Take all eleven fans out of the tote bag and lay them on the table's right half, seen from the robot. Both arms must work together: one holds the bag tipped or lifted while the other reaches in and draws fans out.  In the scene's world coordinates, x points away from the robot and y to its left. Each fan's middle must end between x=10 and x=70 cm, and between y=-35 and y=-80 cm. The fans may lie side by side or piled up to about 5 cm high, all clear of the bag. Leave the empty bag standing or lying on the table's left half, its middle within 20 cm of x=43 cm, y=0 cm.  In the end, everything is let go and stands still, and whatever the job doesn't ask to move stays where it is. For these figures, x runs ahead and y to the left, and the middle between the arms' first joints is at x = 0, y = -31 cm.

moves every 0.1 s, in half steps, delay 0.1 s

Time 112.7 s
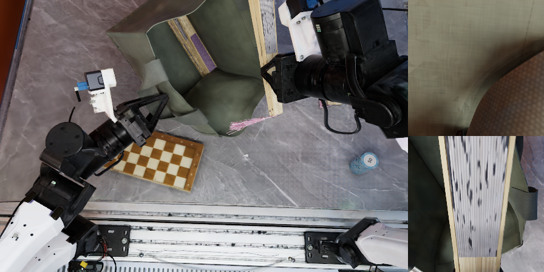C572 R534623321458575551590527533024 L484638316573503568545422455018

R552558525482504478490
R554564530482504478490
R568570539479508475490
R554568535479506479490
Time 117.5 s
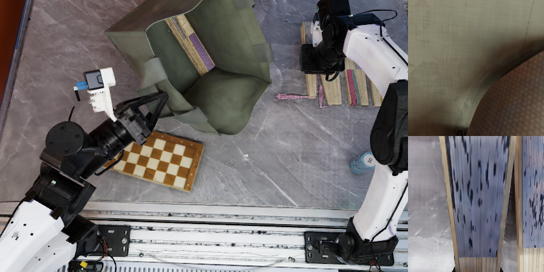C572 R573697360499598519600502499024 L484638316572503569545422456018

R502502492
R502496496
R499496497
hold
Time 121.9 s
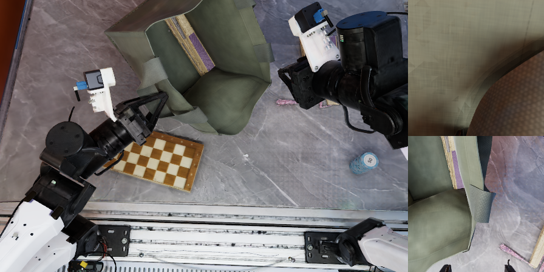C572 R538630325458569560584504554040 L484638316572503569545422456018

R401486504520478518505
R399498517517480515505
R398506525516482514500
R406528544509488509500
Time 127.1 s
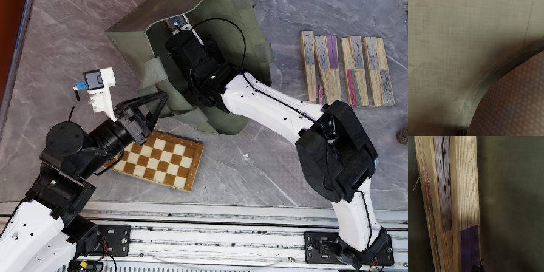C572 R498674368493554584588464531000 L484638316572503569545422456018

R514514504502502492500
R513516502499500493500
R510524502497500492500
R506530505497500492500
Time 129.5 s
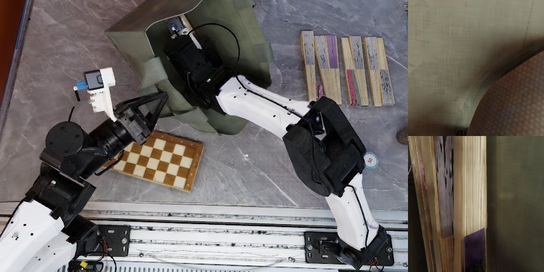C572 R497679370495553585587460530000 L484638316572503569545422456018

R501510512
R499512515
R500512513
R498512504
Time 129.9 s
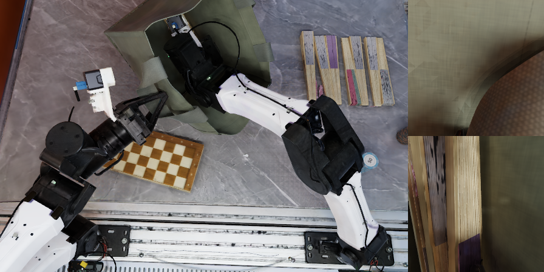C572 R498678372496552585587460528000 L484638316572503569545422456018

R495512497
R494512499
R490514498
R487514494
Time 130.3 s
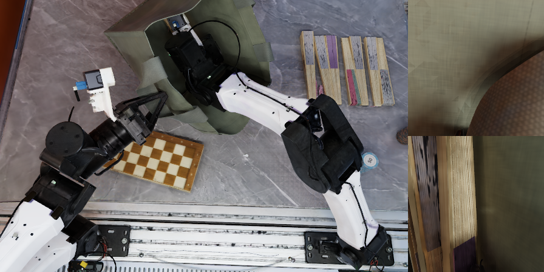C572 R498679373497552585587460528000 L484638316572503569545422456018

R485514490
R482512491
R482510491
R478512490
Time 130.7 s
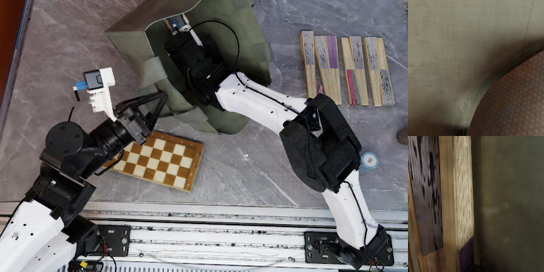C572 R498679374497551586587459527000 L484638316572503570545422456018

R476512484496496500500
R474512481496494500500
R473512478496494500500
R471514477495494502500
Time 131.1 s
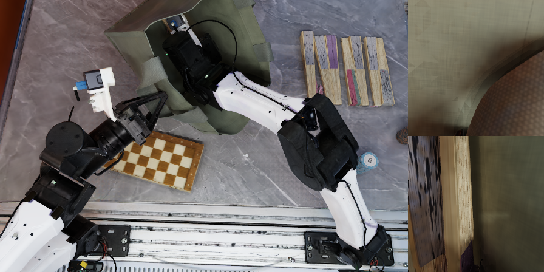C572 R497679374498551586587459527000 L484638316572503569545422456018

R475516484495496502500
R479518488495496502500
R484518488493496501500
R485516489495496502500
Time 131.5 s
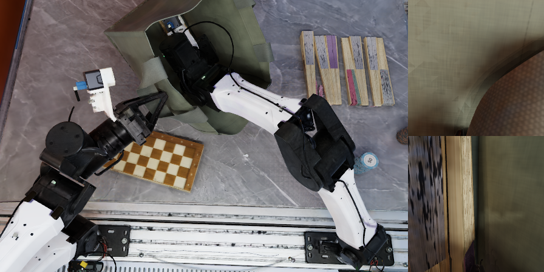C572 R496680374498551586587459527000 L484638316572503569545422456018

R485512489495496502500
R486514491495496502500
R486514491495496502500
R486516493495496502500
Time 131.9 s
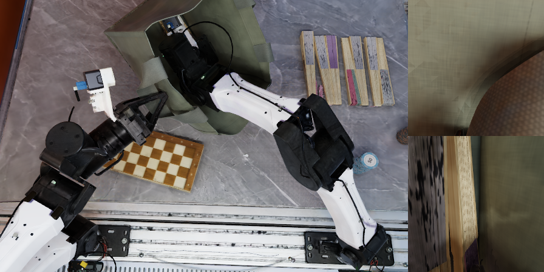C572 R495680374498551586587459527000 L484638316572503569545422456018

R500500500500500500500
hold
hold
R497502496
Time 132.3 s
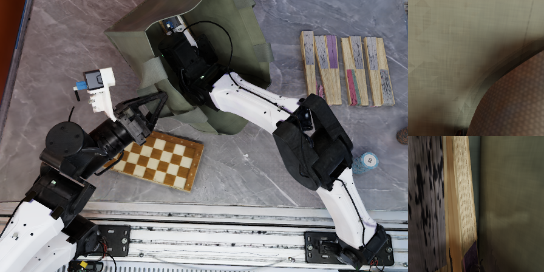C572 R495680374498551586587459527000 L484638316572503569545422456018

R497502496
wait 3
R507508490
R515514483497500496500
R517514484
R506512478492492503500
R493504477489486510500
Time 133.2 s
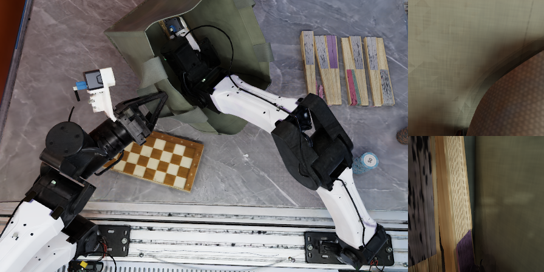C572 R498683373501551586586456525000 L484638316572503569545422456018

R482498472486480516500
R473492472484478519500
R472492471484478519500
R470492470483476521500
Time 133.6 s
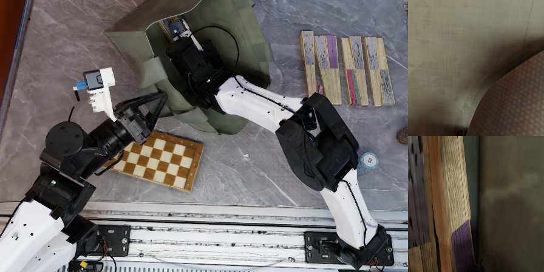C572 R498684372494554584587461531000 L484638316572503569545422456018

R469492468483476523500
R469492468483476523500
R473492472485482517500
R478494476490486513500
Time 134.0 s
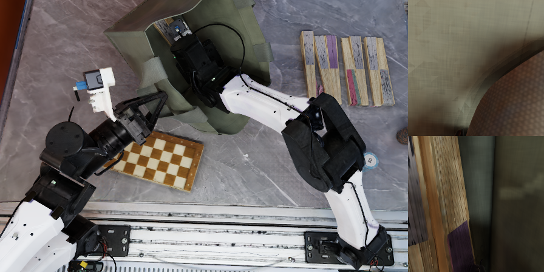C572 R496684371484558580586469539000 L484638316572503570545422456018

R482494478491488509500
R482494478491490509500
R483494479491490509500
R485494480494492508500
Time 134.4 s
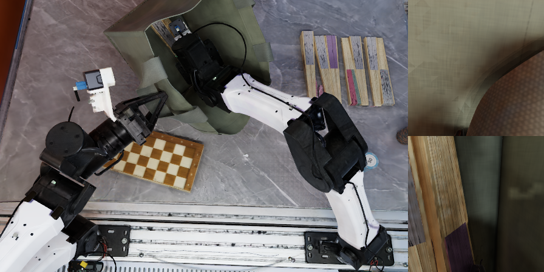C572 R495684370481559578586472542000 L484638316572503570545422456018

R492494485496496505500
R495496491
R499496497
R501496498
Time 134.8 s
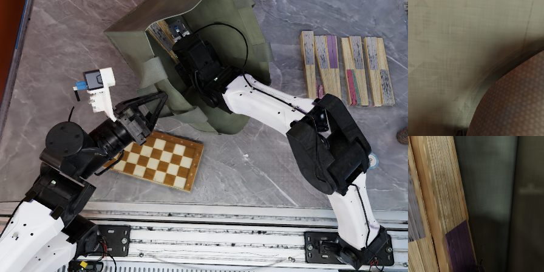C572 R493684368477561576586475545000 L484638316572503569546423456018

R502494501
R504496502
R503496504
R505496504
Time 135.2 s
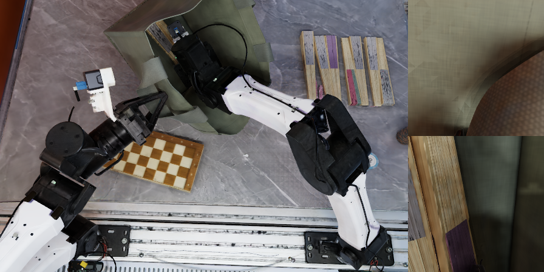C572 R493684367477561576586475545000 L484638316572503569546423456018

R503496504
R503496504
R503496504
R503496504
R503496504
R503496504
R503496504
R503496504
R501496503
R501496503
R501496503
R493496497500496504500
R488494492497492505500
R484494488496490509500
R485496490497492507500
R484498488496490509500
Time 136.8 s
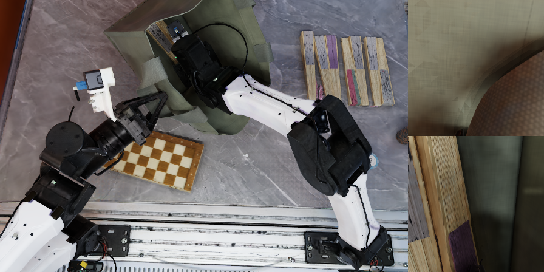C572 R492683367475561576585477547000 L484638316572503569545423456018

R481502484494490508500
R477502483493488510500
R477500483493490510500
R481502484493490510500
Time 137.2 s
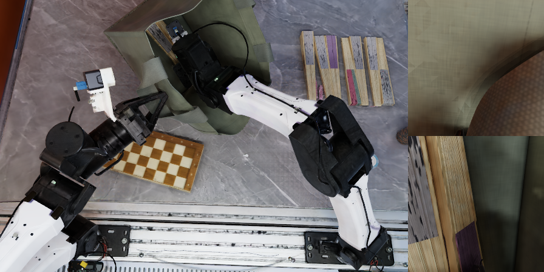C572 R491682366472561574585479549000 L484638316572503569545423456018

R484504486494492508500
R486506487495494506500
R489508490496494505500
R489508490496494505500
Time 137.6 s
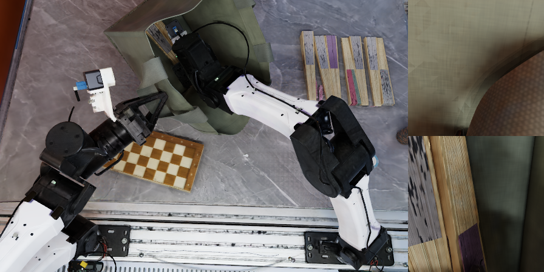C572 R490682365471561573584480550000 L484638316572503569545423456018

R489508490496494505500
R491508491496496503500
R492508494
R494506495
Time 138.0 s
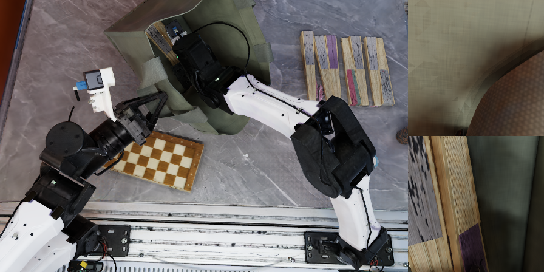C572 R490682365469561573584482551000 L484638316572503569545423456018

R494506495
R495506496
R495506496
R497506496
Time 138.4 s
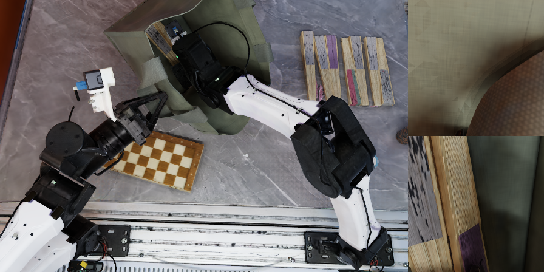C572 R489682365468561572584483552000 L484638316572503569545422456018

R496506498
R498506499
R500506500
R502506501
R502506501
R502506501
R502506501
R502506501
R502506501
R502506501
R502506501
R502504501
R504506506
R506508512
R504508511
R508510517
R509510522501502498500
R509510522
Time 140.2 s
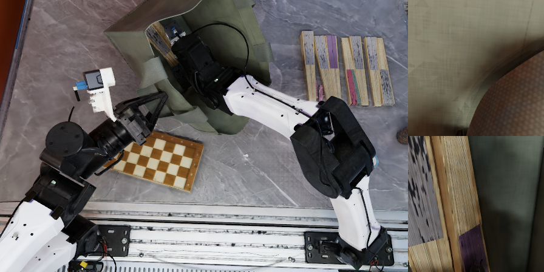C572 R489682364468562572584483552000 L484638316572503569545422456018

R511510523502504496500
R514510527504506495500
R513508524504504495500
R512506521504504495500
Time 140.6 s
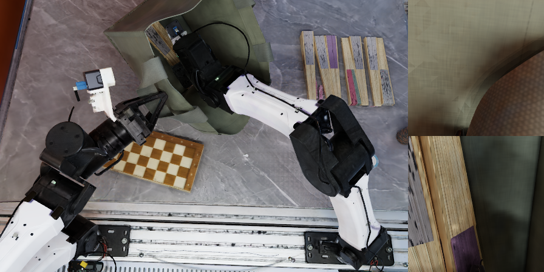C572 R490683366468561572584483551000 L484638316572503569545422456018

R511506519
R509504518
R509504518
R509504518
R508504515
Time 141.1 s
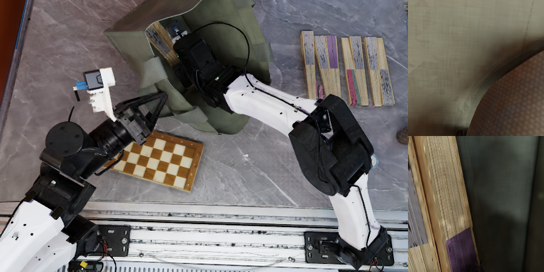C572 R490683367470561573584481551000 L484638316572503569545422456018

R505502509
R502498505
R501494503
R499492502
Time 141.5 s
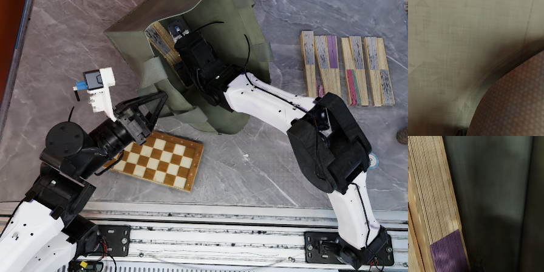C572 R491684368471561573584480550000 L484638316572503569545422456018

R499492502
R499494502
R499494502
R499494502
R500494500
R500496500
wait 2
R510480489
R517462477501502498500
R503460461496498494521
R489458453494494493521
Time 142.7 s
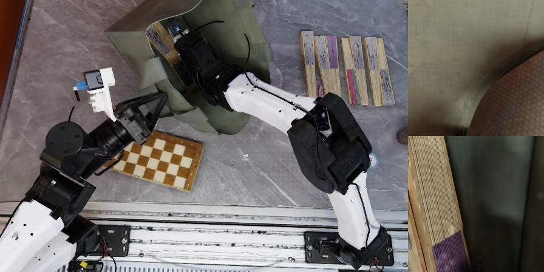C572 R492684367471562572584480551005 L484638316572503569545422456018

R475458450494492493515
R477464460497492496500
R479468466496494498520
R481470469496494498520
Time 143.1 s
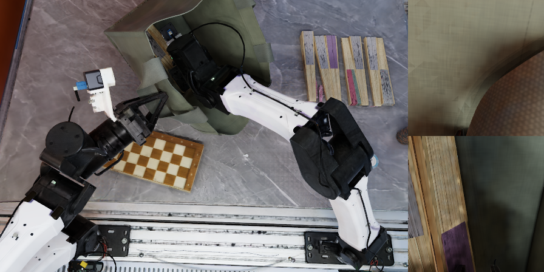C572 R489681362472565570582478553034 L484638316572503569545422456018

R479472470496494498511
R475476468496494500500
R477478469496494500500
R480480473496494500500
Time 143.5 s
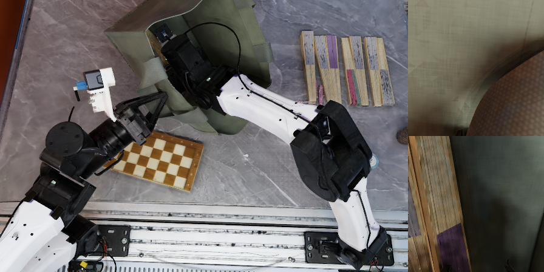C572 R486680359471567569580478556039 L484638316572503569545422456018

R483484474496496500500
R484486477
R489486481
R494488488
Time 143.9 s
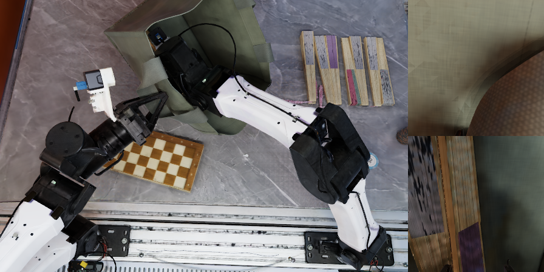C572 R484679357469568567578478558039 L484638316572503569545422456018

R497488492
R495488491
R495488491
R495488491
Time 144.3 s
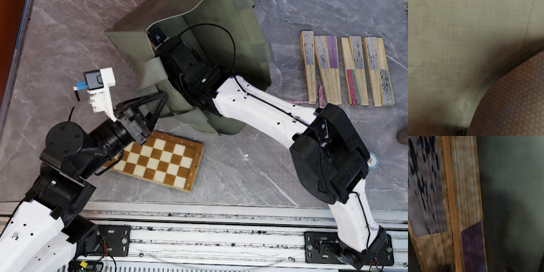C572 R484679357469568566578479558039 L484638316572503569545422456018

R494488493
R494486493
R494486495
R495488496
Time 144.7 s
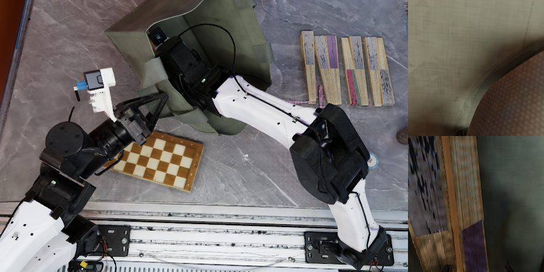C572 R484679356470569566579479558039 L484638316572503569545422456018

R495488496
R495488496
R497488496
R497488496
R497490496
R499492497
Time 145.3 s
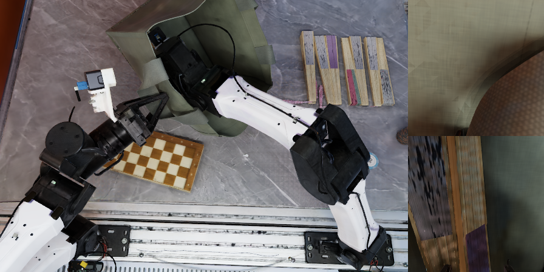C572 R483678356469568566579479558039 L484638316573503568544422455018

L496500503
L496500505
L496500505
L496500505
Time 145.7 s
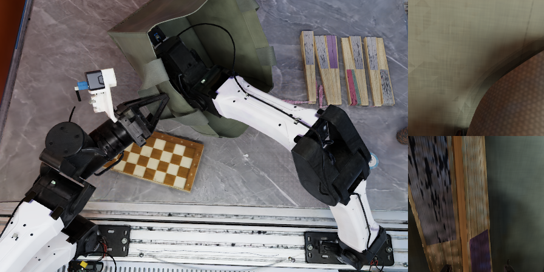C572 R483678356469568567579479558039 L484638315574503568544422455018

L496500503
L496500503
L496500503
L496500503
R500504500 L496500503
R500506500 L496500503
R500506500 L496500503
R504504497497486507517 L498500504
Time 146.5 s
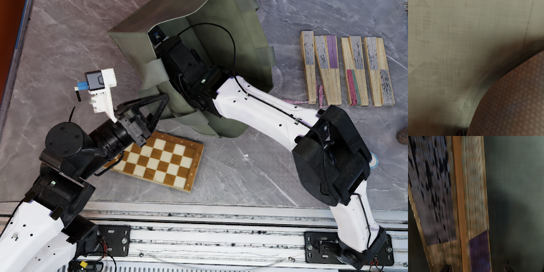C572 R483677356469568567579479558039 L484638315574503568544422455018

R504504495493474519517 L498500504
R505504494492464527525 L498500504
R505498503493460534517
R504494515496472527509
